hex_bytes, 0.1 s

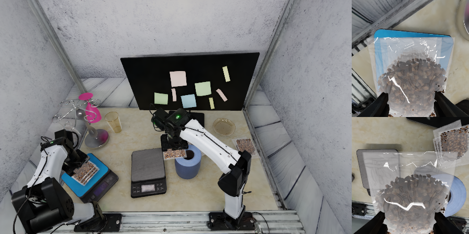R -15 646 387, -6 98 19, 99 3 14, 59. L -488 766 348, -17 98 9, 50 1 86, 57. Camera 882, -1 75 66, 100 1 0

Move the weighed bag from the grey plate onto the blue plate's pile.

8576C7862845822763C7A7FA7FC8047F67F77FD000
